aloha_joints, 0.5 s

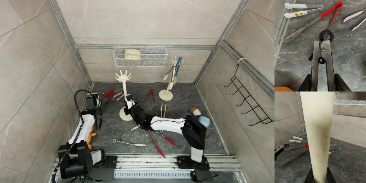R joints 62 111 74 26 31 5, 341 147 230, 85 50 -16, 50 -86 0, 17. L joints 10 71 47 -27 0 0, 332 361 140, 62 10 -78, 17 -99 0, 37. Camera -114 72 885, 64 0 -77, 1 -100 1
[0.169, 1.241, 0.812, -0.469, -0.004, -0.003, 0.39, 1.081, 1.935, 1.284, 0.458, 0.535, 0.093, 0.18]

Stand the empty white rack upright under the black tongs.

[0.169, 1.241, 0.812, -0.469, -0.004, -0.003, 0.00, 1.101, 2.057, 1.246, 0.614, 0.563, 0.093, 0.00]
